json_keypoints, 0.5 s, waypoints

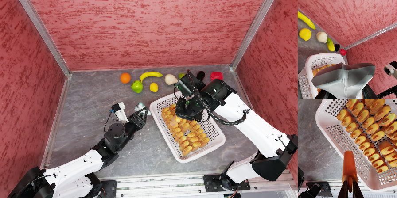R 235 -96 249, 21 23 -95, -28 -92 -29, 5. L 275 63 227, 82 -57 -7, -22 -43 88, 41. Camera -107 44 890, 56 -1 -83, -5 -100 -2
{"right": {"points": [209.0, -124.1, 363.2, 238.2, -84.5, 253.0, 231.3, -107.6, 245.8]}, "left": {"points": [176.9, 130.7, 235.4, 268.6, 49.6, 253.7, 282.0, 75.5, 200.4]}}

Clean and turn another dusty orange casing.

{"right": {"points": [204.8, -171.7, 329.2, 224.0, -146.0, 213.2, 223.6, -165.8, 210.4]}, "left": {"points": [177.6, 130.1, 233.5, 270.4, 50.9, 245.2, 280.9, 72.6, 201.4]}}
